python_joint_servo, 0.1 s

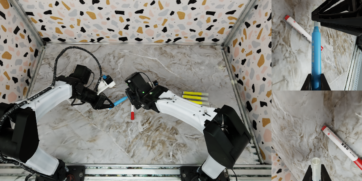R joints 44 104 72 -23 5 98, 337 10 101, 46 34 -82, -67 -47 -58, 14. L joints -15 99 63 -43 47 24, 286 101 102, -7 -74 -67, -66 -47 58, 14. Camera -27 -9 819, 47 0 -88, 0 -100 0
right.servo_j([0.776, 1.809, 1.249, -0.403, 0.079, 1.712])
right.gripper.move(0.014)
left.servo_j([-0.266, 1.732, 1.095, -0.753, 0.813, 0.412])
left.gripper.move(0.014)

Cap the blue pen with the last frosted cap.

right.servo_j([0.802, 1.814, 1.259, -0.399, 0.071, 1.728])
right.gripper.move(0.000)
left.servo_j([-0.265, 1.732, 1.094, -0.743, 0.815, 0.419])
left.gripper.move(0.000)
